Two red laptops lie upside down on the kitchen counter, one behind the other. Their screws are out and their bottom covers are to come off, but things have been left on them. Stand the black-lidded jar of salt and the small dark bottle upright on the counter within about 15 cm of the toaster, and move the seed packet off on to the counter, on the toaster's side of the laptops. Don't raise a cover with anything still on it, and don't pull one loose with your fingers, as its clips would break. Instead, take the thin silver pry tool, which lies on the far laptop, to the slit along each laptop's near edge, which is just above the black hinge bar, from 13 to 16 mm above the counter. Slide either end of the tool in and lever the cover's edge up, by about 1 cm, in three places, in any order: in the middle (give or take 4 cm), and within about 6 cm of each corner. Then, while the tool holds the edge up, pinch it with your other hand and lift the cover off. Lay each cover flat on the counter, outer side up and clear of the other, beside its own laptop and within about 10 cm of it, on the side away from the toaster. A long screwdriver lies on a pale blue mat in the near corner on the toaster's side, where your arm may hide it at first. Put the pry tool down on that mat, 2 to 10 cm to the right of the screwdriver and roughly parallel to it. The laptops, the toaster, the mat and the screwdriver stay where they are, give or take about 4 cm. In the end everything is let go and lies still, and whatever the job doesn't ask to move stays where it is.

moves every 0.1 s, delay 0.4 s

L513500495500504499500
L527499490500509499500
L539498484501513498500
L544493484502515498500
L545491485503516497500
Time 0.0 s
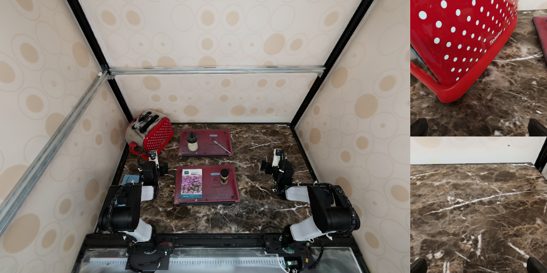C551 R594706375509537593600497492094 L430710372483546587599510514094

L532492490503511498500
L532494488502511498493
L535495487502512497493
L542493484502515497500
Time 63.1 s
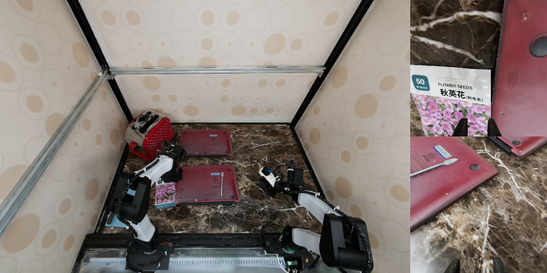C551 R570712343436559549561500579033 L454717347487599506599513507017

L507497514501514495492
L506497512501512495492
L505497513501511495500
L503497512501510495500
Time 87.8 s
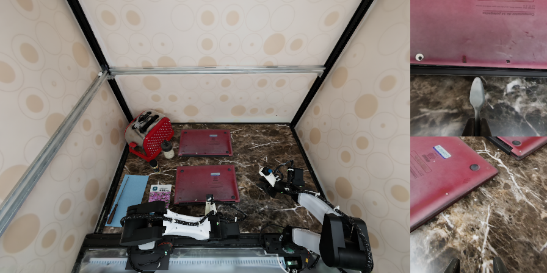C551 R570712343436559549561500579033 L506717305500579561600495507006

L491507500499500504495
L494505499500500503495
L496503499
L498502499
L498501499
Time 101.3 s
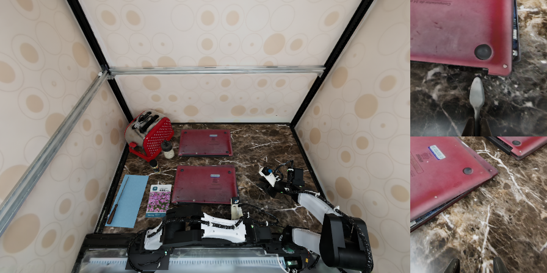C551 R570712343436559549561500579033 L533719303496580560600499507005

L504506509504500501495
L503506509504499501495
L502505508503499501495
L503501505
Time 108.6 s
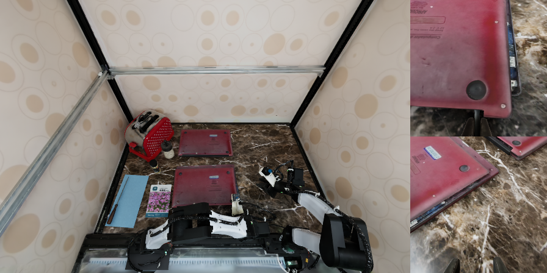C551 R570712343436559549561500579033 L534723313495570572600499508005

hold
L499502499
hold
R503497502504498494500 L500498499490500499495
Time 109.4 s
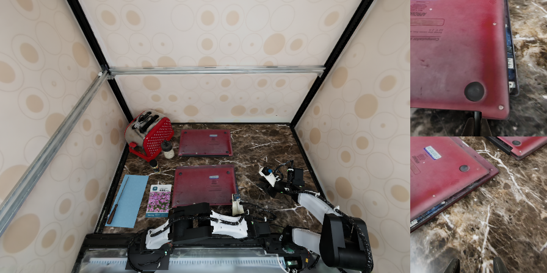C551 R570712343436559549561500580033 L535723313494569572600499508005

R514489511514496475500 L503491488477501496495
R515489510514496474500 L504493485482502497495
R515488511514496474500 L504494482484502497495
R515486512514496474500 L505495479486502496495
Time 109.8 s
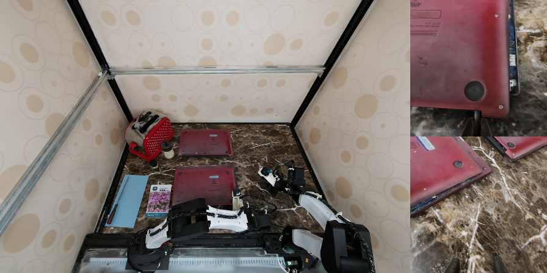C551 R573709345444563553557482580033 L535721313493580559600502509005

R516485513515496474500 L504495478487502496495
R516485513515497474500 L505497478489502496495
R516484513515497474500 L505499477489502496495
R516483514516497474500 L504500471492502496495
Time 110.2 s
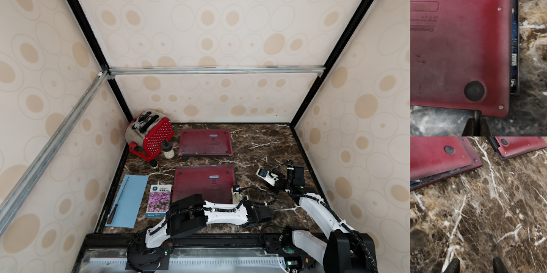C551 R576706347456567559546460579033 L535720313492586550599503510005

R517481516517497474500 L504501465495502497495
R516479516518497474500 L502502460498502497495
R516480516518496474500 L498502461501501497495
R515481515518496474500 L481498474504499498495
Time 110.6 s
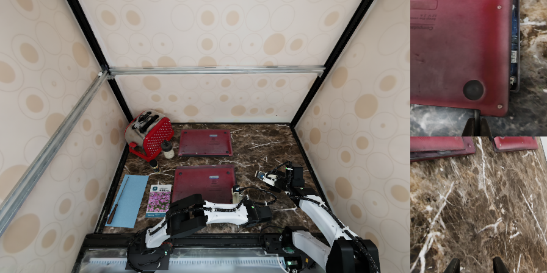C551 R578704349467569564533444576033 L535720313492587549599503510005

R516484513517497474500 L467491487506497498495
R512489509512498481500 L458484497507497496495
R509491507509499488500 L459477500508498494495
R506492506506500493500 L472479502506498492495
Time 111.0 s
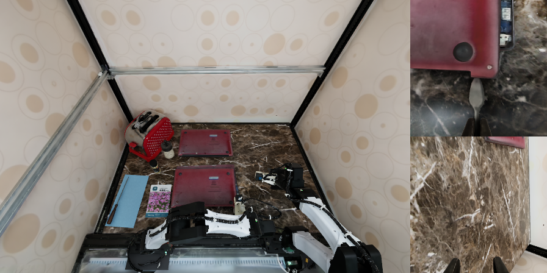C551 R582699353481565574511427567033 L536722301495587548600503505006

R504494504505501496500 L474485501505500493495
R503496503504501497500 L470492500503501494495
R503496502503501498500 L466494500503501495495
R502497502502501498500 L465493499502502494495
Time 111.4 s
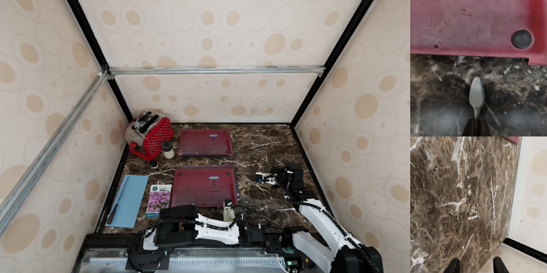C551 R585697355488560579497420560033 L521721298491584553600506507006

R501498501 L467493499502503493495
L468494499502503494495
L466495499502503495495
L465496499502504496495
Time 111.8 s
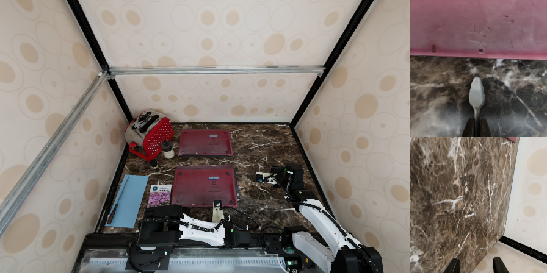C551 R585696355489559580495419559033 L510720298492583555600505506006

L465498500501504496495
L464498500501504497495
L463498500501504497495
L465499499502504497495
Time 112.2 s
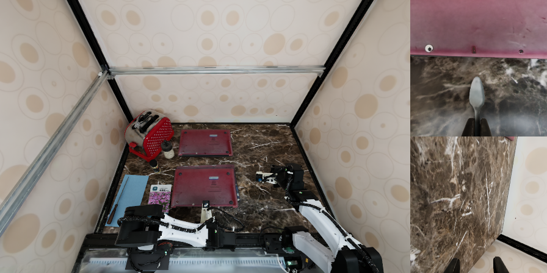C551 R586695355490558581494418558033 L499719298495583556600503505006

L464499499502504498495
L465500500502503500495
L466500501502502501495
L469501501502502501495
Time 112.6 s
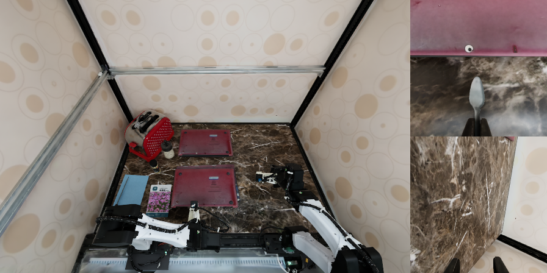C551 R585696355490558581494418558033 L487718297498583556600501502006

L476501501
L479504502
L483505504
L484506504
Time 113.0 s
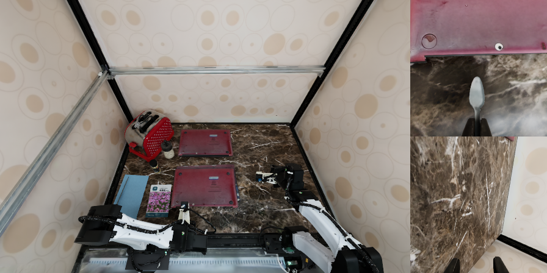C551 R585696355490558581494418558033 L476718297502582557600499498006

L486505504501501500495
L490506505
L492508506
L494510507
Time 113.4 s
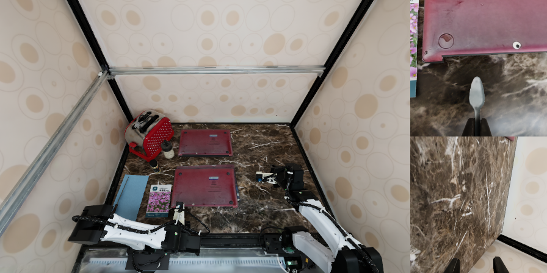C551 R585696355490558581494418558033 L471719297502582557600499497006

L497508506
L500505504
L501503503
L501503502
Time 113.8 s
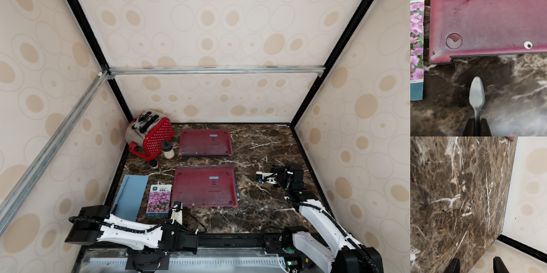C551 R585696355490558581494418558033 L469720298502582557600500496006

L500503502
L499503502
L499502502
hold
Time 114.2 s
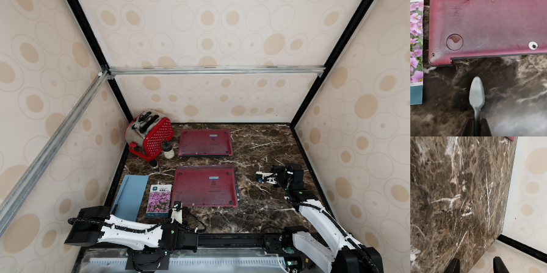C551 R585696355490558581494418558033 L468721298502582557600501496006

hold
hold
hold
hold
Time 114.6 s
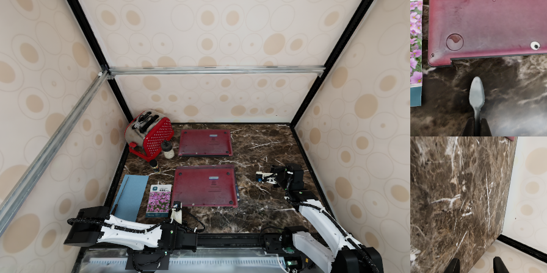C551 R585696355490558581494418558033 L468722299503582558600500496006

L498501503
L497502506
L497503508
L499503508
L501503508
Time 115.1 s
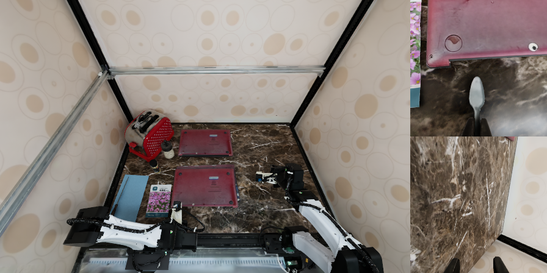C551 R585696355490558581494419558033 L468722299503581558600499496006

L503502507
L504501507
L504500506
L504500506
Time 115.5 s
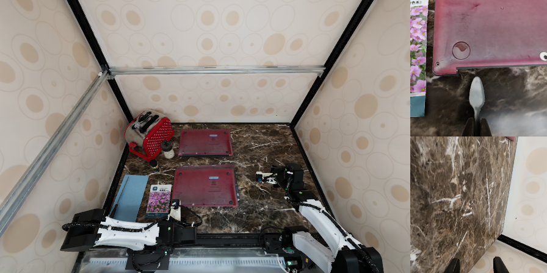C551 R585696355490558581494419558033 L467723301502581558600499498006

L504501505
L504502502
L504502500
L504502500
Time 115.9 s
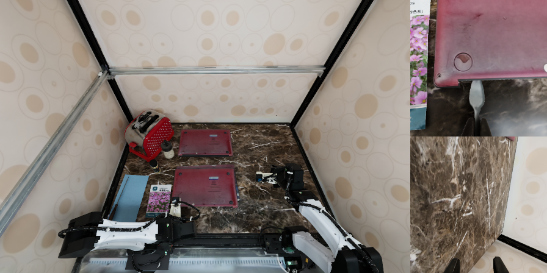C551 R585696355490558581494419558033 L466723305501581559600500498006

L504502500
L504502500
L504502500
L504502500
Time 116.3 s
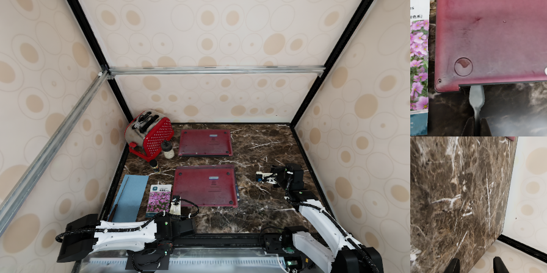C551 R585696355490558581494419558033 L466723306501581558600501496006

L504502500
L504502500
L504502500
L505501500
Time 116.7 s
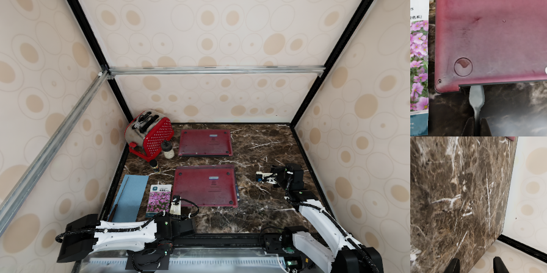C551 R585696355490558581494419558033 L466723306501581558600502495006

L504501500
L505501500
R491501494501500500500 L505499500
R483502488 L505498499
R474503481502501501500 L505496500
R472503478503504501500 L504495500
R480504482502506501500 L504495499
R483505482501508500500 L504494500
R483505482502509500500 L504494501501500499495
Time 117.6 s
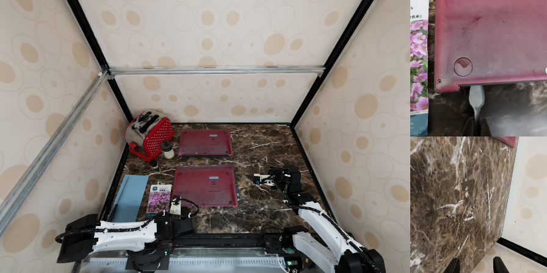C551 R581696353488557581493418557033 L466723306501581558600502495006

R485504483502508500500 L504493502
R485504482502509500500 L504493504
R485502482503511501500 L504493505502500499495
R486502485503510500500 L504493506503500498495
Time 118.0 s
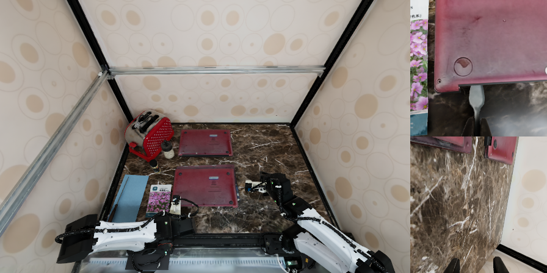C551 R569697346486555582492417555033 L466723306502582558600501496006

R485502485503510500500 L504493507504499498495
R483499485505511501500 L504493509505499498495
R483495488505509502500 L504493510505499498495
R479491488506509504500 L504493511506499498495
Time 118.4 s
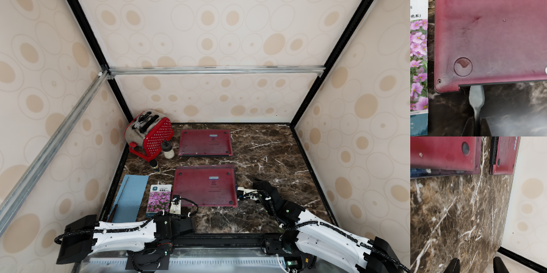C551 R559699338486555582491416554033 L466723306502582557600501495006

R476490487507510504500 L504493513508499498495
R478491488506509503500 L504493513508498498495
R477493486506508503500 L505491514509498497495
R478494486506509504500 L505489515509498497495
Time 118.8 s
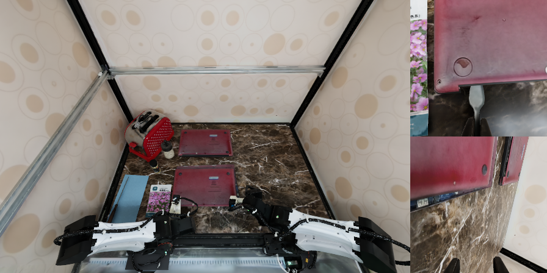C551 R552703331489555583490416554033 L466723306502582557600502494006

R479494488506508503500 L505489515509498496495
R477497487505507503500 L505487514509498497495
R477498486505507502500 L505484513509498497495
R474503485505506501500 L505482513509498497495
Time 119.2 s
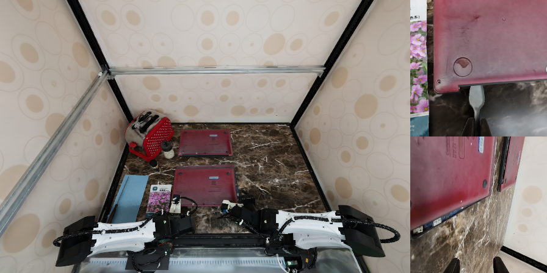C551 R543703325490552585492415552033 L466723306502582557600502494006

R476505487505505501500 L505479513509498497495
R488503494505505501500 L506480513509497497495
R490502496504505501500 L506478513508497497495
R489502497504504500500 L507481509505499497495
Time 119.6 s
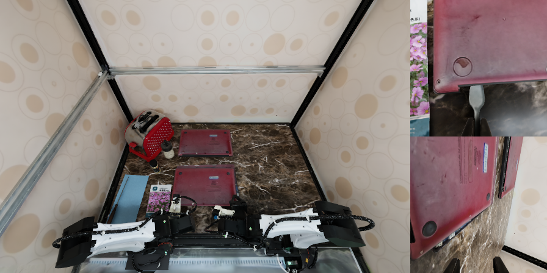C551 R534705318492550586495414550033 L465723307502582557600502493006

R486503497504502499500 L507482507504499497495
R491501499504502499500 L506484505503500498495
R493500500504501498500 L506485504503500499495
R492499500504501498500 L506485504503500498495
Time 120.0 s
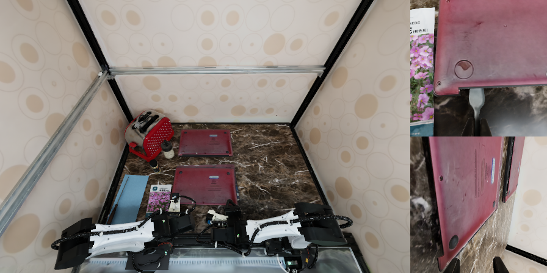C551 R529708315493550587498413550033 L465721309502580561600502495006

R491500499504501498500 L506485504503500498495
R492500499504501498500 L506485504503500498495
R493500499504501498500 L506485505503500498495
R493500499504501497500 L506485505503500498495
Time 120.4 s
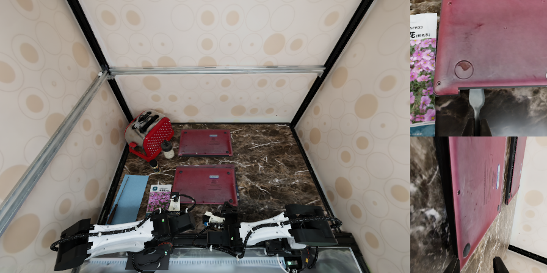C551 R525710313494550587500413550033 L465719309501579561600501496006

R494500500504501497500 L506486504503500498495
R496498501504500497500 L506487504503500498495
R498497503504500497500 L506487504503500498495
R499496503504500497500 L506487504503500498495
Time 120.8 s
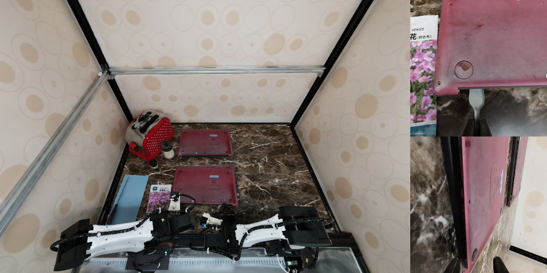C551 R522711312494550587501413550033 L465718309501579561600501496006

R499496503504500497500 L506489503
R499496503504500497500 L503494502
R499497503504500497500 L501498501
R499497503503500497500
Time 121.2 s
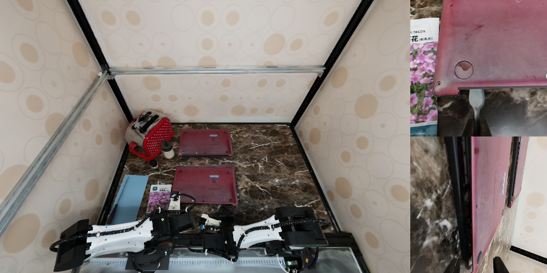C551 R521712311494550587501413550033 L466717310502578562600501496006

R500498502503500498500
R501498501
hold
hold
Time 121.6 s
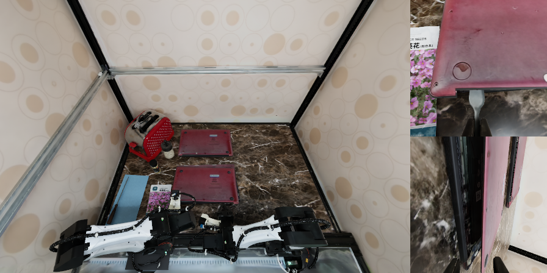C551 R521712311494548587500413548033 L467715311502577564600500497006

hold
hold
R501503507499502500500
R502504513499504500500
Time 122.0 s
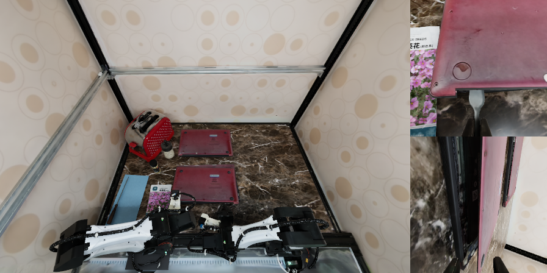C551 R521711312495546589499411546033 L467715311502577564600500497006

R503505519499505500500
R502505521499505501500
R500504515499503501500
R499504512
R499505510
R501505511
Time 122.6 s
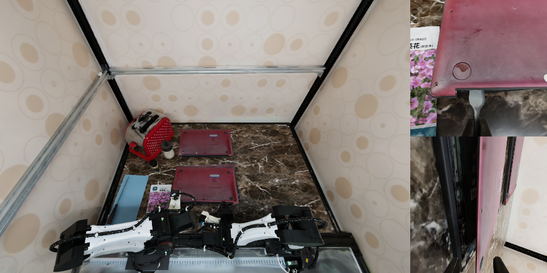C551 R522712315499546589499411546033 L467715311502577564600500497006

R502505509
R503505508
R503505509
R504505510
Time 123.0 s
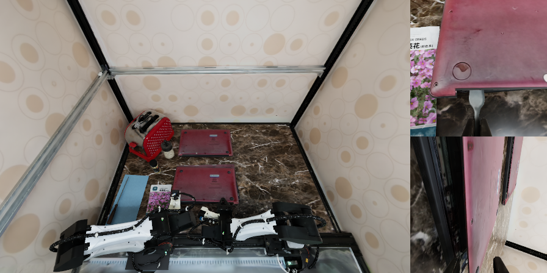C551 R522712319500546589501411546033 L467715311502577564600500497006

R504504509
R502503506
R501502503
R502502502
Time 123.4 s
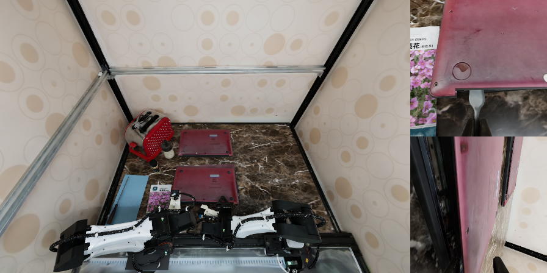C551 R522712321501546589500411546033 L467715311502577564600500497006

R503502502
R503502502
R503502501
hold
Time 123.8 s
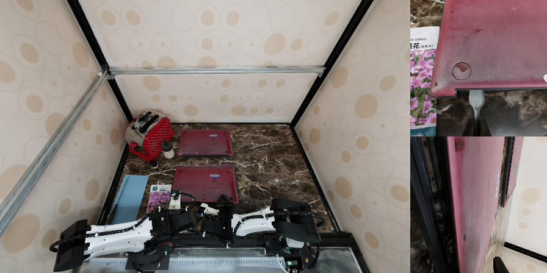C551 R522713323501546589499411546033 L467715311502577564600500497006

R499499499
R498498500
hold
hold
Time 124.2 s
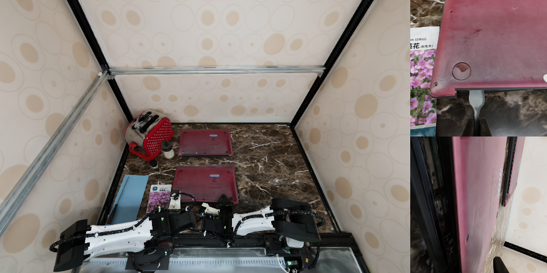C551 R523714324501546589498411546033 L467715311502577564600500497006

hold
hold
R500501500500500500493
R500503500500500500493
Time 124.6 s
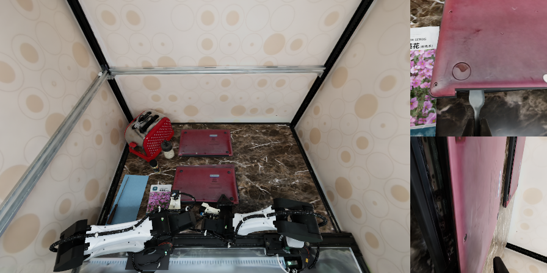C551 R522713323500547588500412547033 L467715311502577564600500497006

R500505500500500500485
R500507500500500500488
R501507500500500499478
R501506500500501499483 L498501499
R501506500500501499492 L498501499
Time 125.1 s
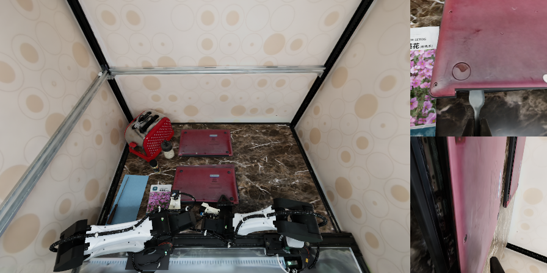C551 R522714323500547588501412547025 L467715311502577564600500497006

R501509499498500499492 L498502499
R501510498497500499492 L498502499
R501511498497500499493 L498502499
R501511498497500499493 L498501499
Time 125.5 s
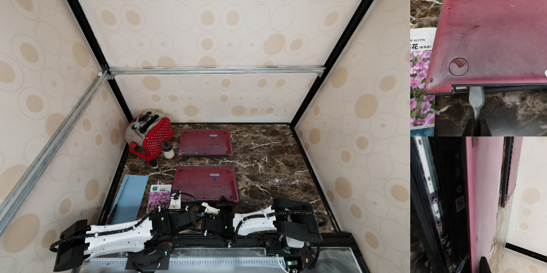C551 R522713324500545589501411545008 L467715311503577564600499497006

R501510498 L498501499
R501509498497500499493 L498501499
R502498499499500499493 L498501499
R504488501501500499493 L499501499
R504478502503500499493 L499501494
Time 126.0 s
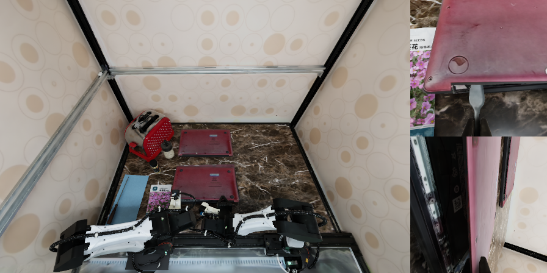C551 R522713324500544590501410544008 L467715311503577564600499497006

R505468504505500499493 L499501489
R506459505507500499493 L498501486
R505454506509500499493 L495500487
R504455506510500500494 L494498489501496500495
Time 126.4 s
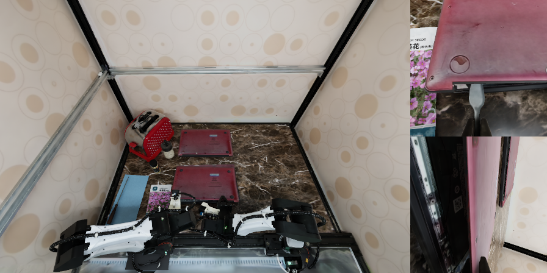C551 R522713324500543590501410543008 L467715311503577564600499496006

R503458505509500500495 L494498491501496500495
R502462504508500500500 L494497493501496500495
R501467503508500501500 L495497496501496500495
R501465504509501501500 L495497498502496500495
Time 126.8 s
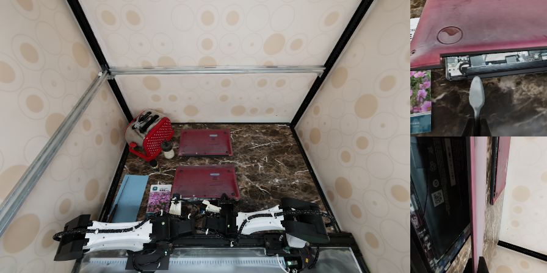C551 R524706325500540592500408540004 L468715306506578563600499492006

R501463505510501501497 L496497498502497500495
R501461506511501500497 L497498498502497501495
R501459506512501501497 L497498498502497501495
R501458506512501501498 L497497498502497501495
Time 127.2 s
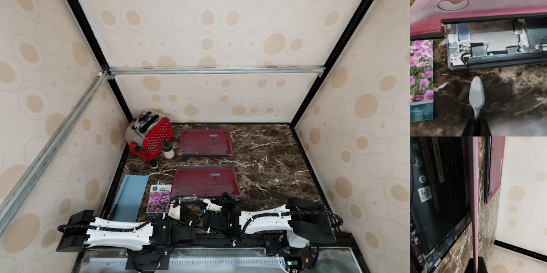C551 R524702325500540592499408540003 L467715303506578562600498494006

R501458506513502501498 L497497498
R501458506513502502498 L497497499
R501460506513502503498 L496497500
R501461506513502503498 L496497501
